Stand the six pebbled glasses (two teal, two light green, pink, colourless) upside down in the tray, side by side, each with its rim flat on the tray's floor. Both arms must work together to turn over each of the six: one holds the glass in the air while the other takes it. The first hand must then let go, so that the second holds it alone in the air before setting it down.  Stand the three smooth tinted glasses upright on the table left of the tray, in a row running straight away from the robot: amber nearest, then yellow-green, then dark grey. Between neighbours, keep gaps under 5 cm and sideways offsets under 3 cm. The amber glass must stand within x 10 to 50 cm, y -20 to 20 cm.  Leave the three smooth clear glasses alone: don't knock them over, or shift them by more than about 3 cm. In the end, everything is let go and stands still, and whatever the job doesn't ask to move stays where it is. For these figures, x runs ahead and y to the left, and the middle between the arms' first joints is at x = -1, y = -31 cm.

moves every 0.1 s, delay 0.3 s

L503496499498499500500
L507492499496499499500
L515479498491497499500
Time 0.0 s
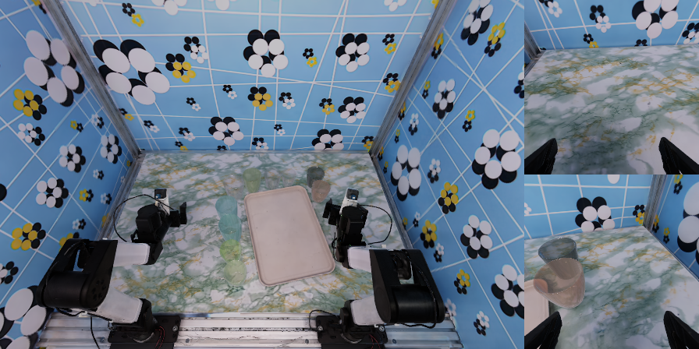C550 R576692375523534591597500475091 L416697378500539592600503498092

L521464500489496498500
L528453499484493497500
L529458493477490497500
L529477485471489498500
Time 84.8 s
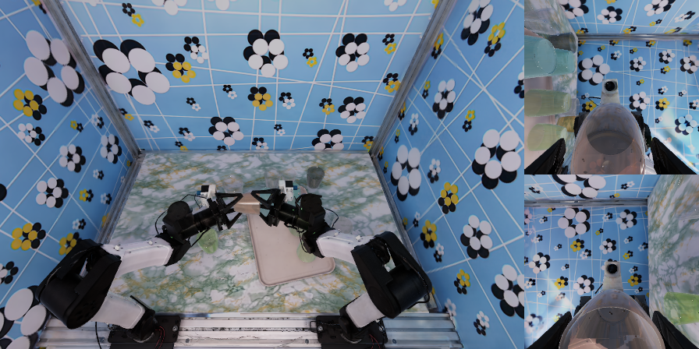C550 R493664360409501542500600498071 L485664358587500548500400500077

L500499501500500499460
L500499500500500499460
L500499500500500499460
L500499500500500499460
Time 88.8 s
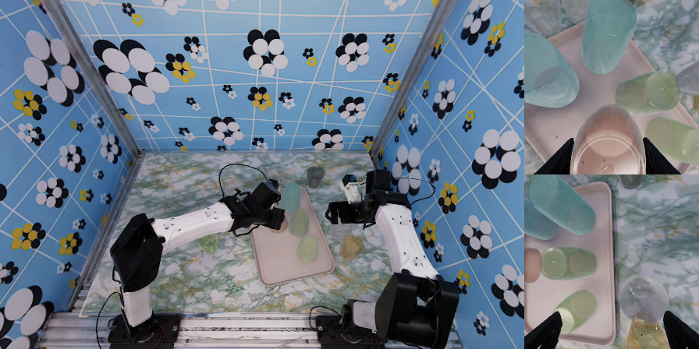C550 R565682355476589539597519517091 L513690360541580543587479455061

R511515488497499491500 L488524497500501514490
R508511490497499494500 L489520496499501511490
R505510490497499496500 L489517497499500509490
R503510489496499498500 L489517497499500508490
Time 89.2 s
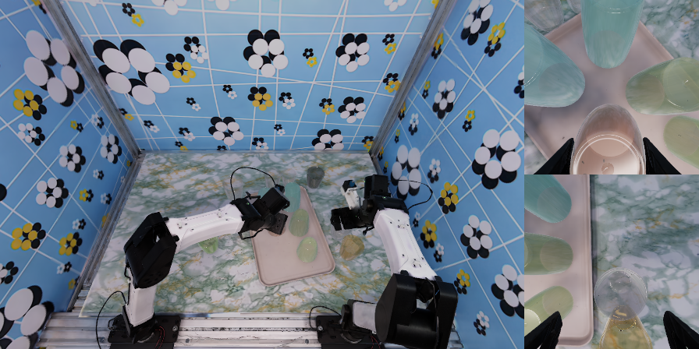C550 R571687354488591539598505518091 L513696360531584545588492454060

R502510488495499499500 L490518497499500507490
R501509488495499500500 L490516496499500507490
R500509488495500500500 L490518495498500507490
R499509488495500501500 L488521494498500507490
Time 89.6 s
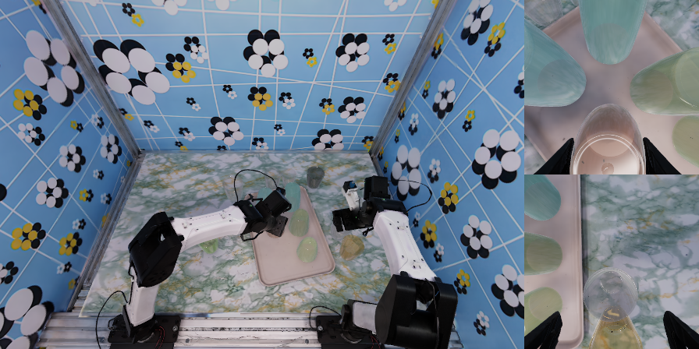C550 R573688355493591540598499519091 L512699360529584545588495453060

R498509488495500501500 L488522494497500507490
R498509487495500501500 L487520494497500507490
R498507489495500501500 L487518494497500508490
R499504491496500501500 L486517493497500508490
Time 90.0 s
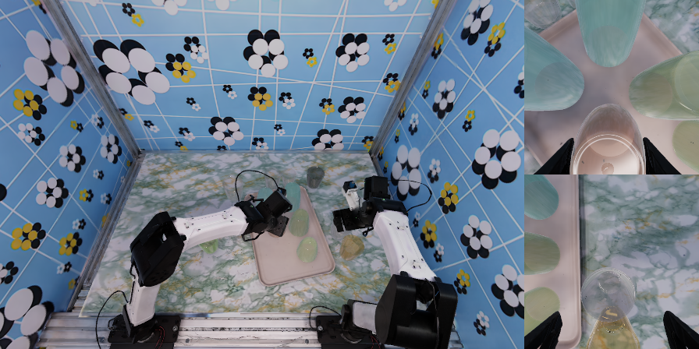C550 R573688355494591540598498519091 L513700360529584546588495453060

R499503494497500501500 L486516493497500508490
R499502496 L486516493497500507490
R499501497 L487515493497500507490
R499501498 L488512494497500506490
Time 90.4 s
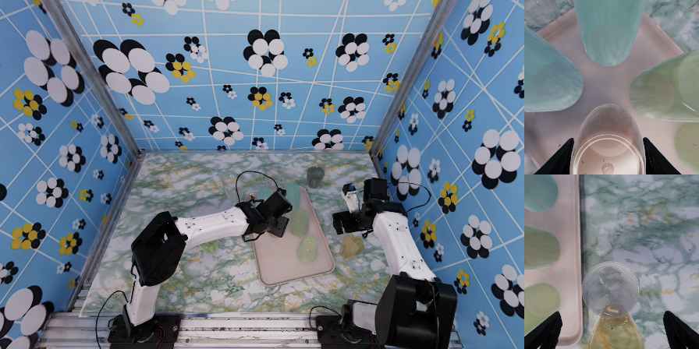C550 R573689353493593537598499519091 L513701360529584546588495453060

L493507497498500504490
L496503498
L496502498
L496502498
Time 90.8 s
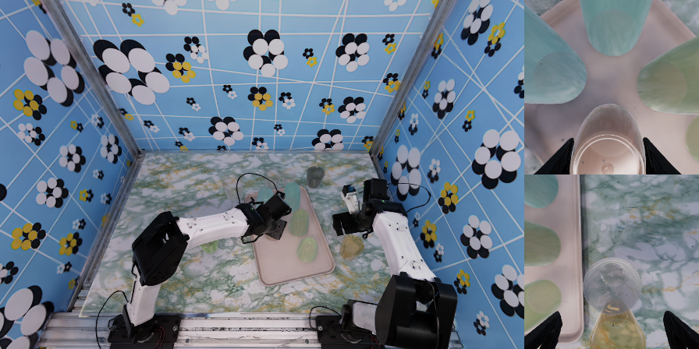C550 R573690352493593536598500519091 L511704359525586545588498453060

L496502498
L497502498
L497502498
L497502498
L497502498
L498502498
L499501498
L499501499
L498501499
L498501499
L499501499
L499501498
L499501498
L499501499
R500503502 L498501499500500501532
R500506504 L499501499500500501532
R499514508 L499501499500500500528
R499521512 L507494506503500496500
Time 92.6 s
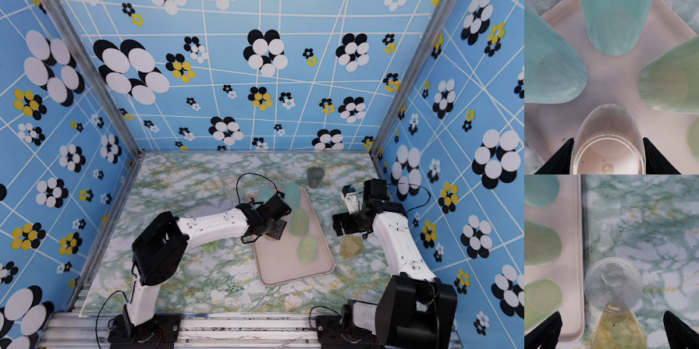C550 R573690351493593536598500520091 L511704359525586545588499453062

R498529515 L510488507504500494500
R498532517 L510483506504500494500
R498529519 L507473502503500494500
R497525520 L504463500503500493500
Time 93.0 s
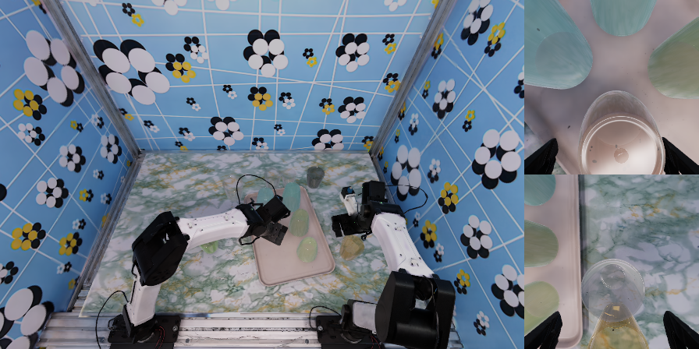C550 R573694352493593535598500520091 L507706357520589541588502453091

R498518518503501499500 L500454499502499489500
R498513515 L498445499502498484500
R498507511 L495448500500496477500
R499505507 L490458501497495474500
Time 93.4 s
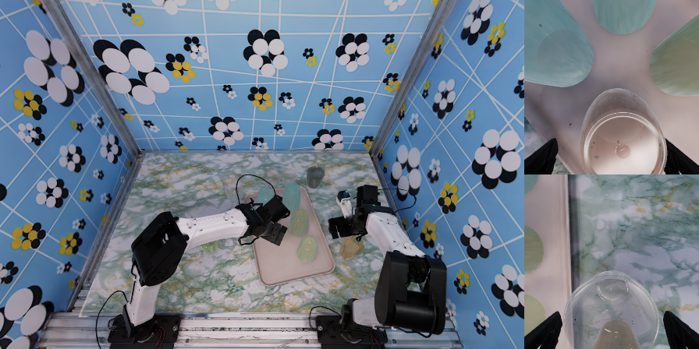C550 R572703355492594534598501520091 L506705356519589541588503453091

R499505505500501499494 L489467504496494471500
R499505503499501499494 L493467506496494468500
R499505502499501499492 L498464506497495466500
R499505502499501499495 L501459506499496464500
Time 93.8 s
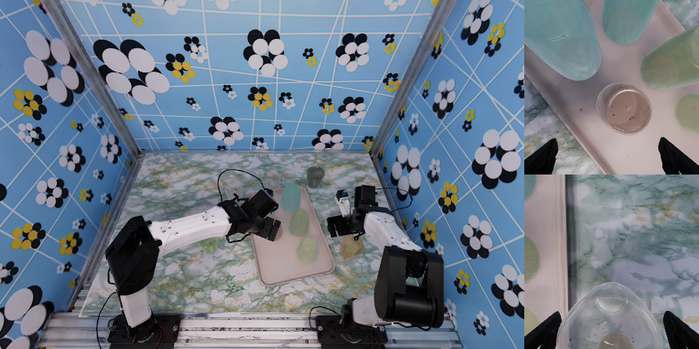C550 R572705357492593537598500520090 L501695355530587540590489457091

R500504502499501499460 L502456507499496463500
R501502501500501500460 L501456507500496463500
R501500501500501500460 L501455507500497463500
R500499502500500500460 L500454507500497463500
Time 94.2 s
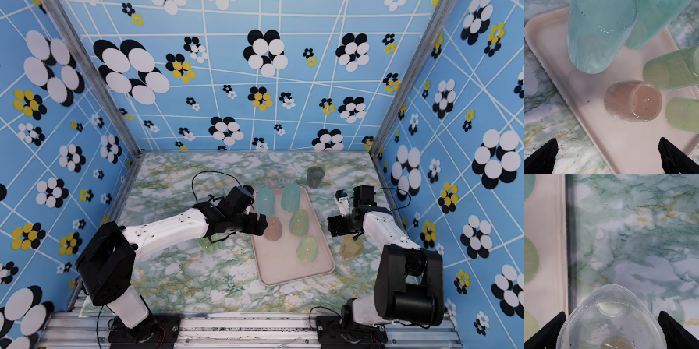C550 R572705358492593536598500520076 L493692355545581537589466468091

R498492506500500500460 L500452506501497463500
R496486510 L499451506502497463500
R492473514499500503490 L498450505502498464500
R489462515500501507490 L497449506502498464500
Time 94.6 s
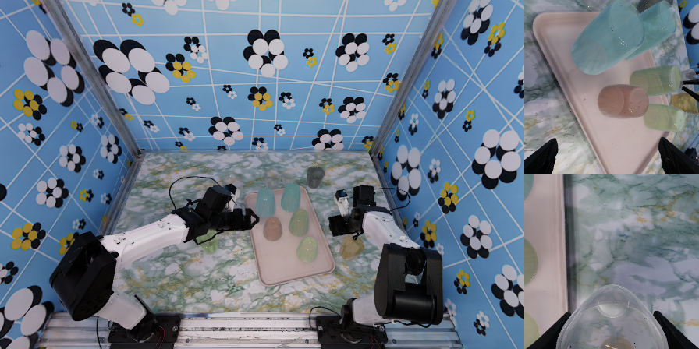C550 R572706358493593536598500519071 L488688355561570537579442480091

R486454511499501512490 L497448506503498465500
R481453503497501518490 L496448504504499465500
R482466496496500517490 L500452503506501472500
R481466491495501520490 L499451503507501472500
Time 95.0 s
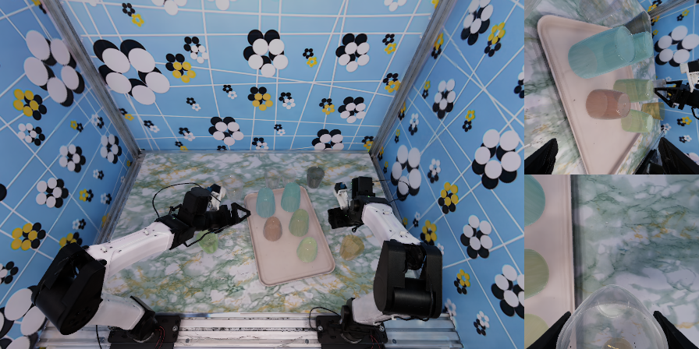C550 R570699363492592537598501519071 L482684356574554540562422491091

R480464489494501523490 L497450503507500472500
R483464492496501520490 L496454502507500475500
R480459494497501522490 L494453501507500474500
R477458491496501524490 L492450501507500473500
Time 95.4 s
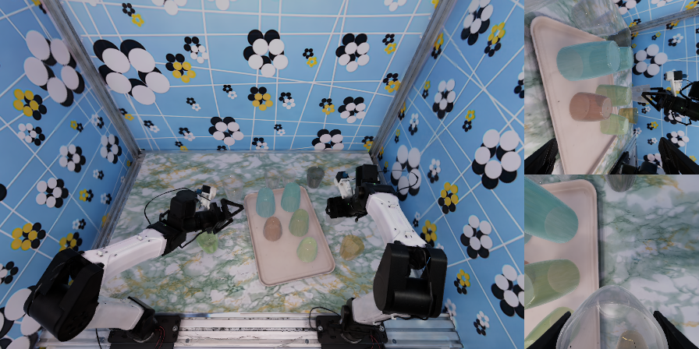C550 R566688365479591536597515518071 L479680357581539543544410499091

R480464491496501522490 L493453500508500476500
R474464492497501524490 L493452499509500477500
R467466490496501527490 L493451498509501477500
R457470491496501530490 L493455498510501479500
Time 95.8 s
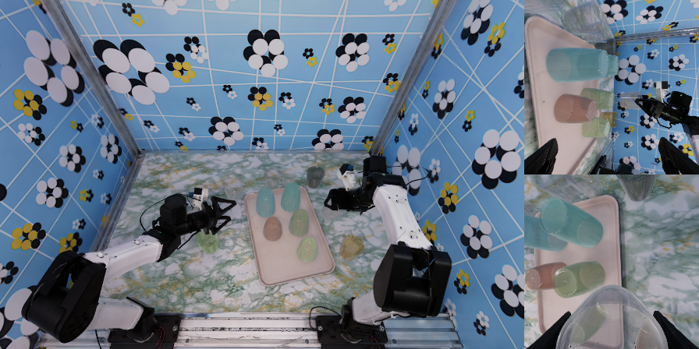C550 R562678365465587535593532515071 L475676358584526547526404506091

R450474493497501531490 L494459498510501483500
R458479494499500525490 L499464497511502487500
R455482494500500525490 L500470497510503491500
R454479495501501525490 L501474497510503494500
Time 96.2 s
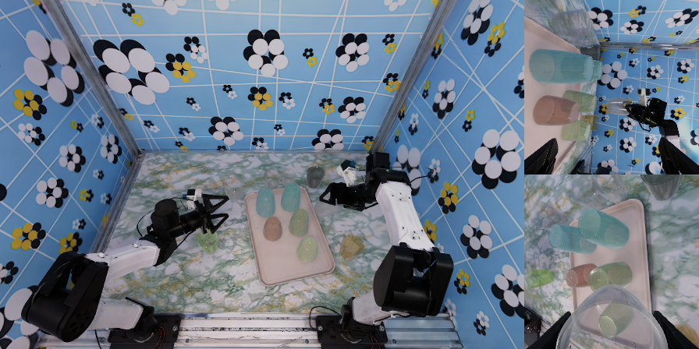C550 R554672364448579533585552510071 L472671359585513551510401509091

R459478497503501523490 L501478497509503495500
R457476498504501524490 L501480497509503496500
R456476500504502526490 L501480497509503496500
R460477500504501523490 L501482497509503497500
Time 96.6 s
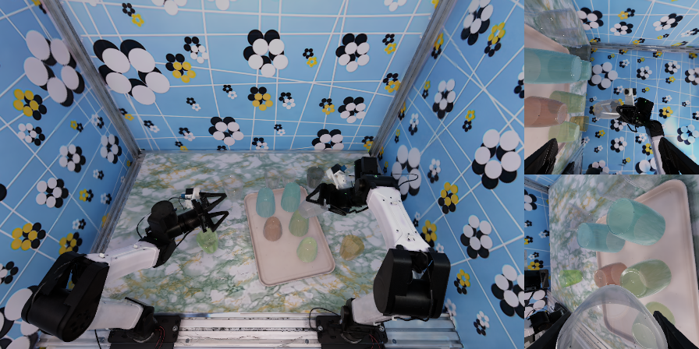C550 R542672362434569530573568505071 L472668359585507552503400508091

R458474501504501524490 L500486498507502498500
R457471504505502526490 L500489499505501498500
R462472502506501523490 L500493500503500499500
R461470502506501524490 L500496500
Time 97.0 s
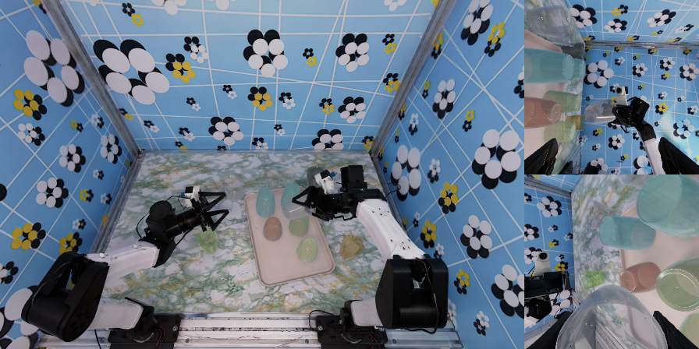C550 R530673360424557531560580500071 L472665358586503550501400504091

R459467504507501526490
R464468503508500523490
R463466503508500524490
R465464506509501523490
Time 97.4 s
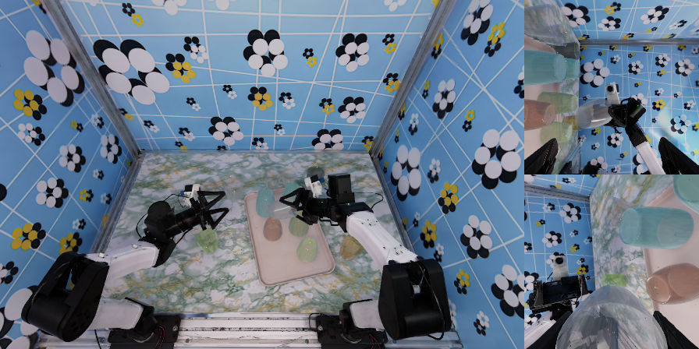C550 R518673360416543533544590494071 L472663358587500550500400500091

R465468505508502522490
R478473506508502516490
R484471507509503515490
R486471507510503514490
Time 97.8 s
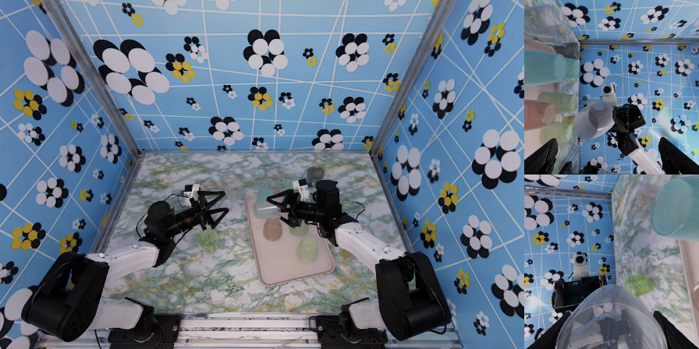C550 R506672359409526533526596493071 L472663358587500550500400500091

R484476504509502512490
R486479503507502511490
R490478504508503510490
R492478504508502509490
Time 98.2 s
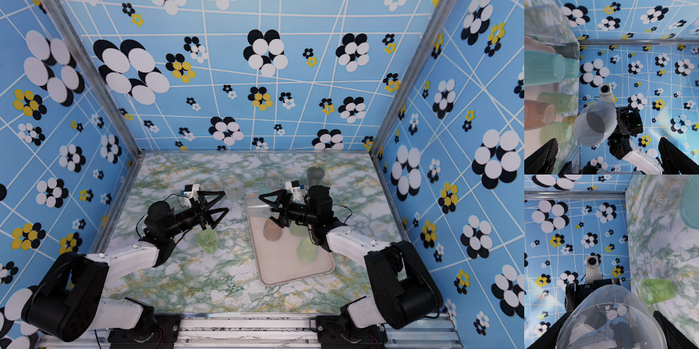C550 R499670359408516535514599492071 L472663358587500549500400500091

R493479503508502508490
R493480502508502508490
R492481501508502508490
R494482501508501506490
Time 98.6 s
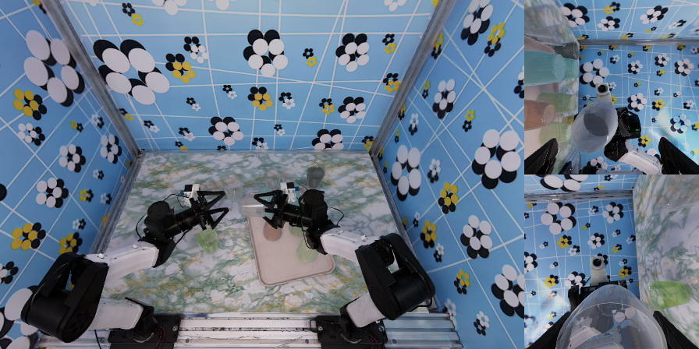C550 R495669360407510536507599491071 L472663358587500549500400500091

R498482502508501505490
R500482502508501504490
R501483502508501503490
R501484502508501503490
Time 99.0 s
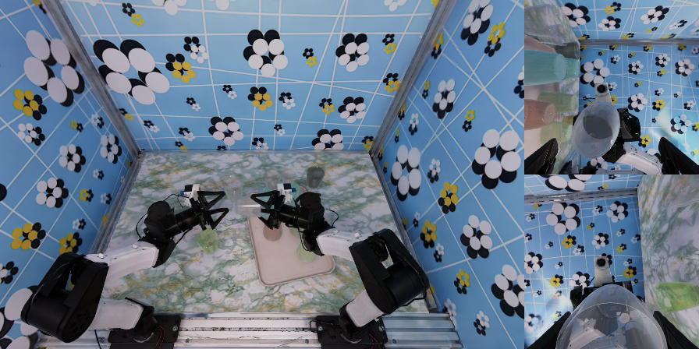C550 R493669359407506537503600491071 L472663358587500549500400500091

R501485501508501503490
R500486501507501502490
R500490501505500501490
R500494500503500501490
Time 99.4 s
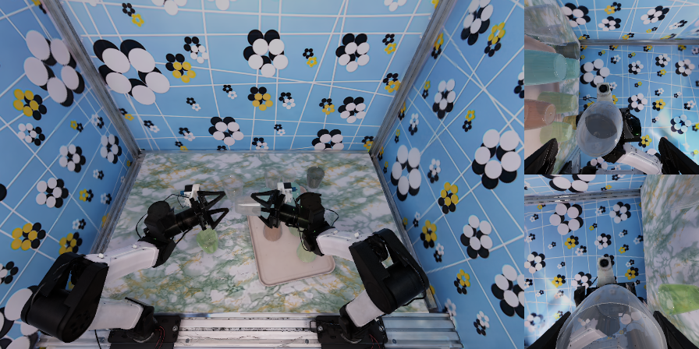C550 R493667360407504537501600493071 L472663358587500549500400500091

R500494500
R500495500
R500497500
R500498500
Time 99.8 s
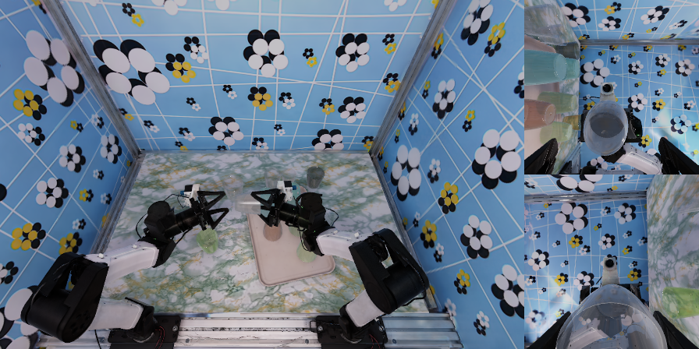C550 R493665360407501538500600496071 L472663358587500549500400500091

hold
R500498500
R500498500
hold
hold
R500498500
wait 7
L504500501
L508501501
L517501503
L526501504
L530501507
L529500508
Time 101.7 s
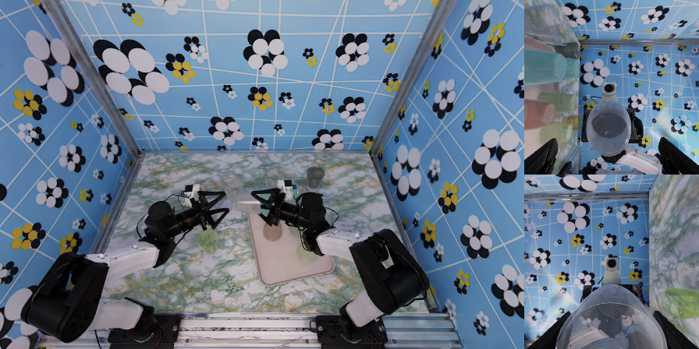C550 R493664360407500538499600498071 L473663358587500549500400501091

L522499508
L516498508502497499500
L508497508502498499485
L504496508502498499485
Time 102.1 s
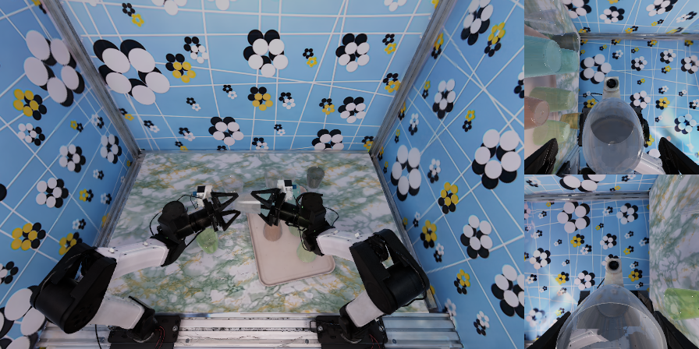C550 R493664360407500538499600498071 L483664357588502547501400502091

L502496506502499499491
L502497505
L502497504
L502497504
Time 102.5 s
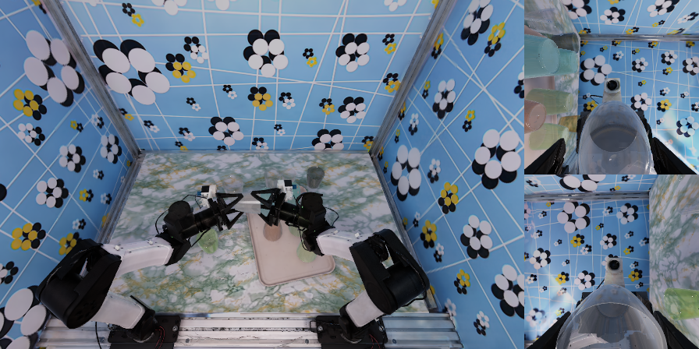C550 R493664360407500538499600498071 L485664358587502549501400502077

L501498503502500499460
L501498502502500499460
L500500501501500500460
L500500500500500500460
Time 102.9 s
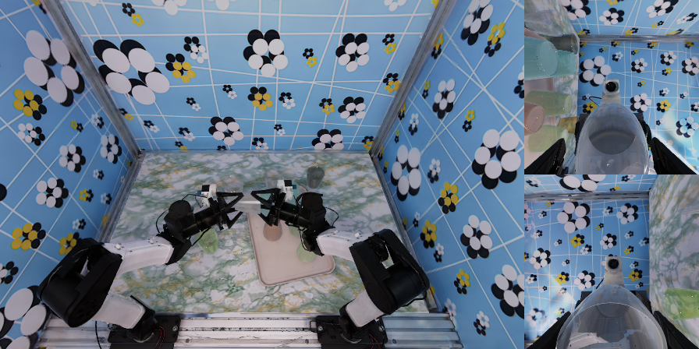C550 R493664360407500538499600498071 L486664359587501549500400501069

L500500500500500500460
R500500500500500500521
R500500500500500500521
R500500500500500500519
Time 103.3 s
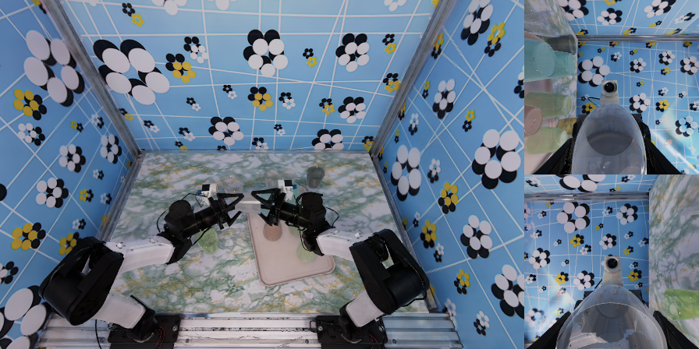C550 R493664360408500538500600498071 L486664359587500549500400500061

hold
hold
hold
R505502500 L498499500
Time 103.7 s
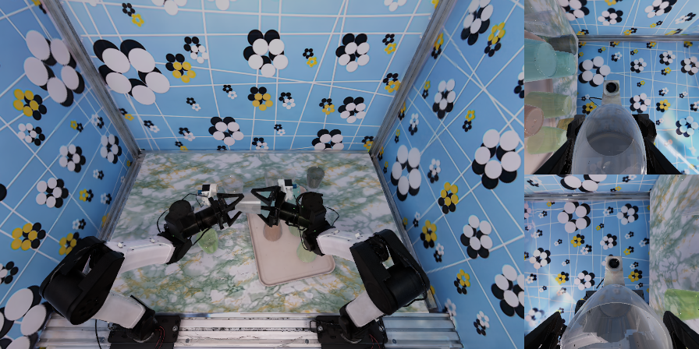C550 R493664360408500538500600499090 L486664359587500549500400501061

R509502500 L496499500
R522502499499500499500 L493499499501500501490
R533503498499500498500 L490500498
R543509495498500493500 L491502495502501506490
R545514491497500489500 L494506491502503510490
R531516489497499489500 L498508490501504509490
R528526484494498484500 L506510486502505514490
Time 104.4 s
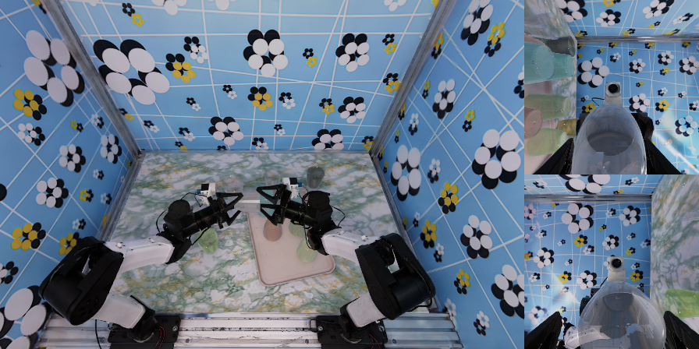C550 R499662361408499539499600500091 L485663360587499550500400499061

R530535483491499479500 L513512484503506518490
R537537480491500474500 L518510480505508522490
R541533480492501472500 L521510479506508524490
R540533478492500471500 L519515481506506526490
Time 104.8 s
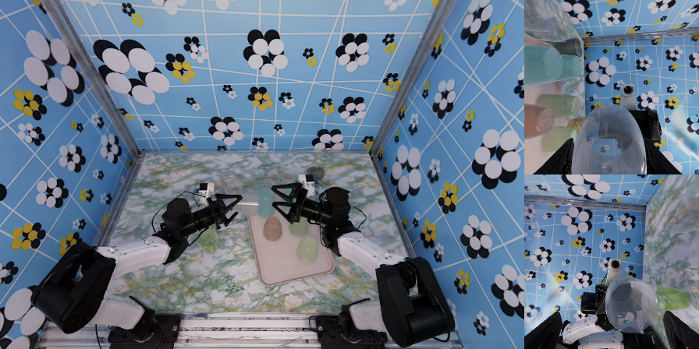C550 R510659359409506541508600504091 L484665358587507548510401496061

R540538475489499470500 L517520481505505528490
R541540472488500470500 L515522482505505529490
R542539470488500470500 L514520482506505529490
R543536469489500471500 L513519482507505529490
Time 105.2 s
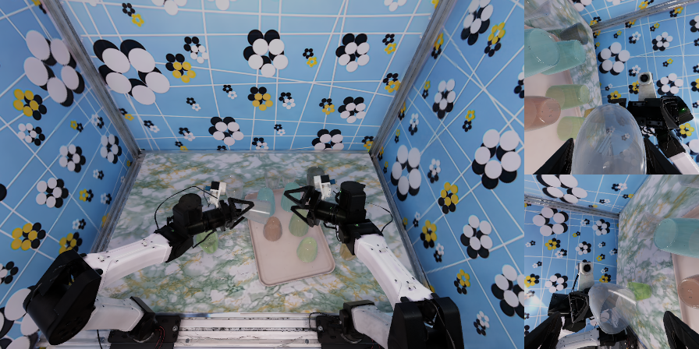C550 R522661356416527546533594504091 L493665352589521541529405486061

R543533469490500471500 L513522482506505529490
R543531469490500471500 L512526483505505530490
R543529469490500471500 L510530484505504531490
R543528469490500472500 L507533485505504531490
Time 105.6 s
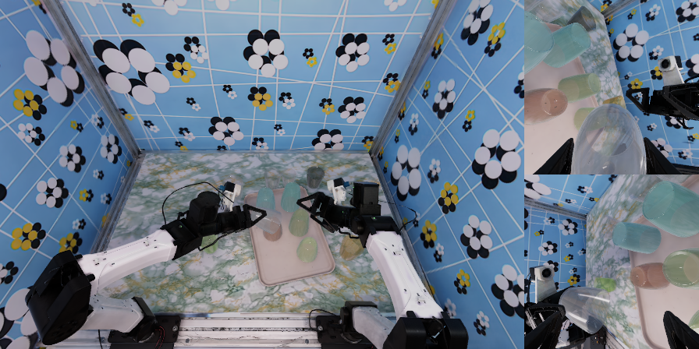C550 R535667352428551548557582499091 L501666346584538538549417475061

R542528470490501472500 L505534486506504531490
R541530470490501473500 L502536489506504531490
R540531472491501473500 L500538491506504531490
R540534473491501473500 L499538491506504530490
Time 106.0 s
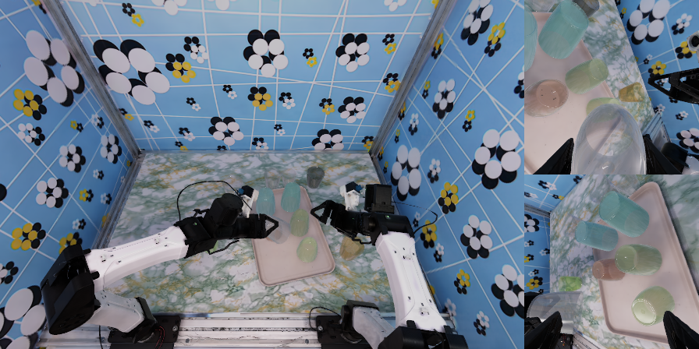C550 R548671347447569549578563495091 L508671341576555535565433464061

R539538473490502473500 L498537491506505530490
R539543472489502474500 L497536490507505530490
R539543473489503474500 L497535491507505530490
R537539476490503476500 L496535491507504530490
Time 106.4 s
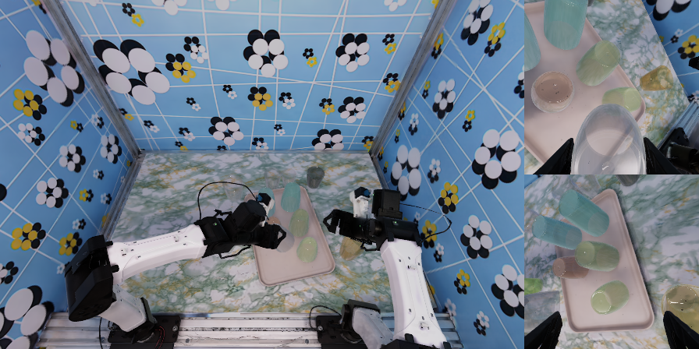C550 R560675342469581551592539493091 L513679338562570536577455455061

R534534480492503477500 L495536492507504529490
R527527484493502483500 L491537494506503526490
R521522487494502488500 L487535496504502522490
R514518490494501492500 L485530498503500517490
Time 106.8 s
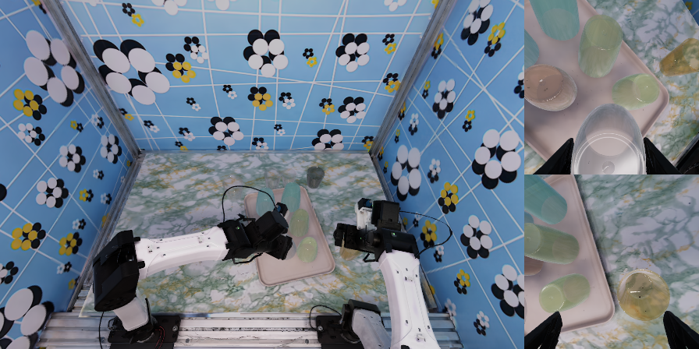C550 R570684337492588547598515489091 L518687335547580538581477447061

R509516491494501496500 L486524499502499513490
R505516491493501498500 L487520499501499509490
R502515490493501500500 L488519498501499508490
R501515490493501500500 L488519499500499507490
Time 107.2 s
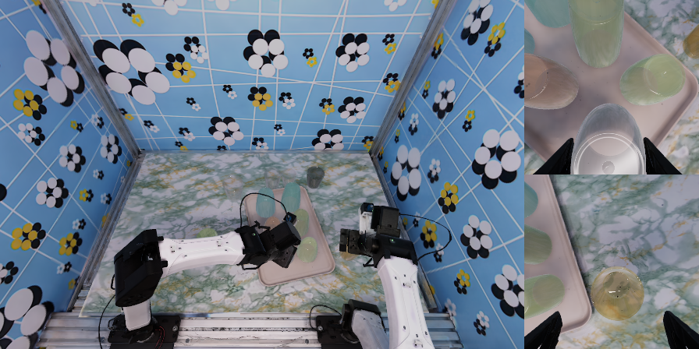C550 R576687335504588547599502487091 L518696334536585540582492443061

R501516490493500501500 L488522498500499507490
R500516490493500501500 L486522497499499508490
R500514491494500501500 L485523496499498508490
R499509493495500501500 L484525496499498508490
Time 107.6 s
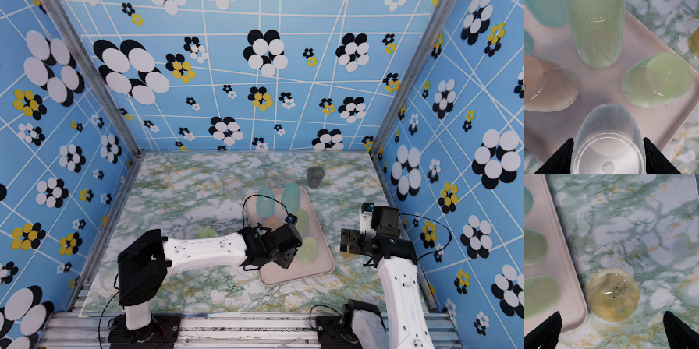C550 R577687335506588547599500487091 L519698334535584541582494442061

R500505495497500501500 L484524496499498508490
R500503496 L484522496499498508490
R499502497 L484519496499498508490
R498501497 L484517496499498507490
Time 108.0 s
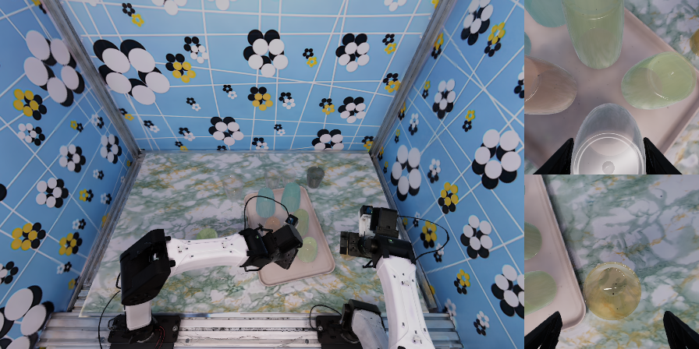C550 R577690334506590544599500487091 L519700334535584541582495442061

R498501498 L483517496499498507490
L483517495498499508490
L485514496498499507490
L490509497499499505490
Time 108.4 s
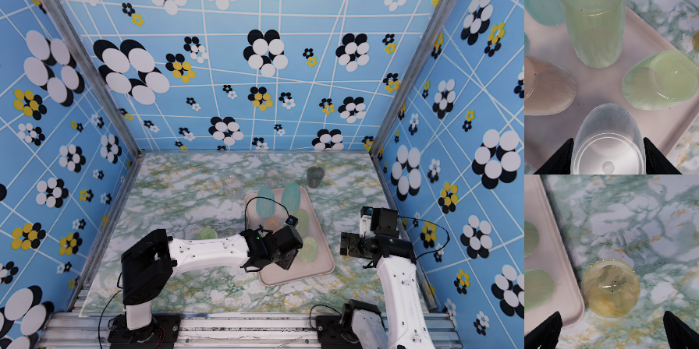C550 R577690333506590542599500487091 L519701334534584542582495442061

L493506498499499503490
L495505498
L496503499
L496503499
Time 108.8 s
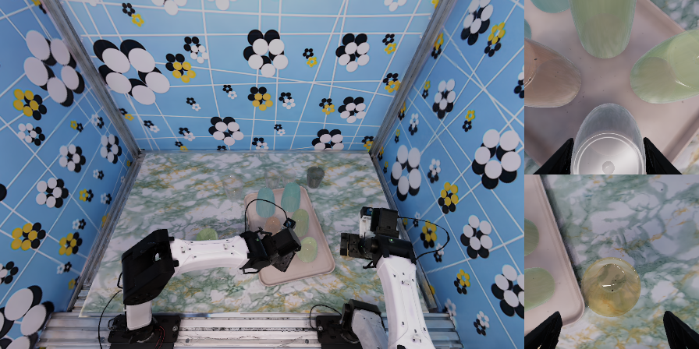C550 R577691333506591542599500487091 L516704334531586542582498443061

L496503499
L497503498
L497503499
L497503499
L497503498
L497503498
L497503498
L497503499
L497503498
L498503498
R500503502 L498502498499500501532
R501506504 L498502499499500501532
R501514509 L499501499500500501528
R502519514 L509493503501500497500
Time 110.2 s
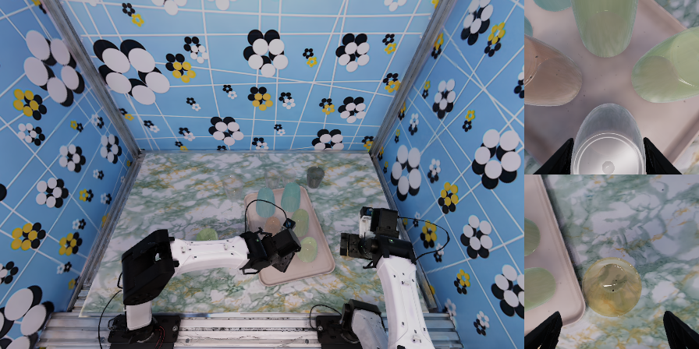C550 R577691333505591542599500487091 L516704334530586542582499443063

R503524518 L512485504502500494500
R503525522503500499500 L511480503502500494500
R503522523505500499500 L506469501502500494500
R503518524506501498500 L501457500503500495500
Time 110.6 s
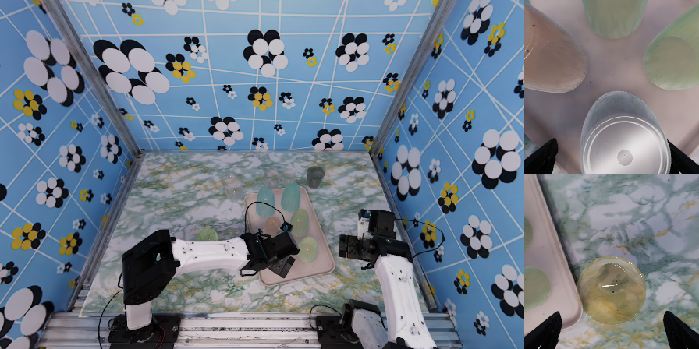C550 R577696333505592539599501487091 L512707332524589539583502444091

R503510521506501498500 L492447502503498494500
R503505519505501498500 L485439505504497493500
R504501515505501498500 L483445507504496493500
R503500511504501498500 L476454510505495494500
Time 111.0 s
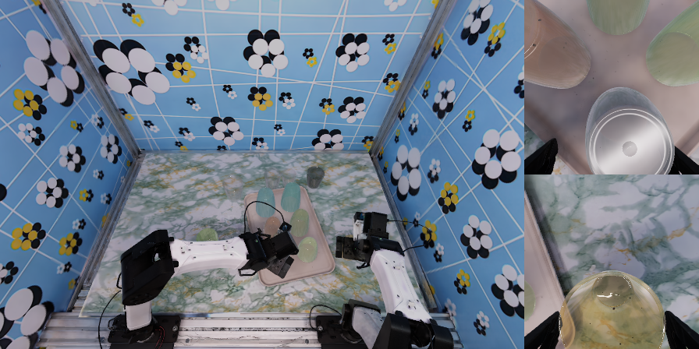C550 R577705336504592538599501487091 L510705331523589539583503444091

R503499507503501499500 L467464515504494496500
R502499505 L460469516504493497500
R502499505 L469476513504495498500
R502499504501501499494 L470479512505495498500
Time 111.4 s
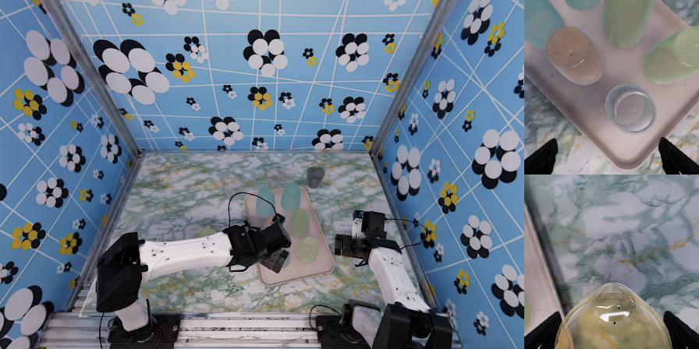C550 R577706339504591541599501488091 L505692332526587541584500446091

R502500503501501499494 L467481513505496498500
R502500502 L458481516505494498500
R501500502 L468480514505496498500
L470481513506497497500
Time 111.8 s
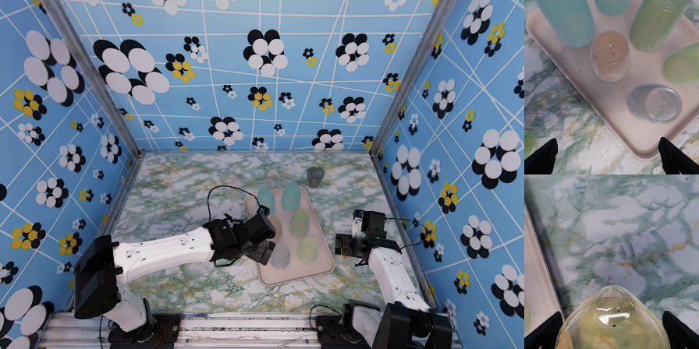C550 R577706340505591542599501487087 L495688335524587543588500452091

L467485513506497498500
L459487515505495498500
L470484514506497497500
R500500499499500500460 L472484513506498497500
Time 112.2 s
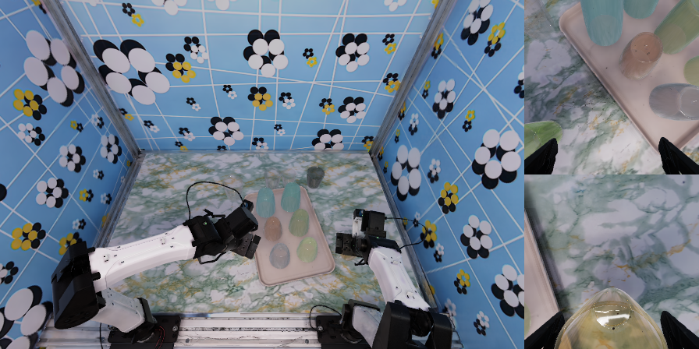C550 R578706340506590543599500487086 L483685338521586546591501458091

R500500499499500500460 L470486512505498497500
R500500499499500500460 L462487515505497497500
R500500499499500500460 L473486512505498497500
R500499499499500500460 L474486511505499497500
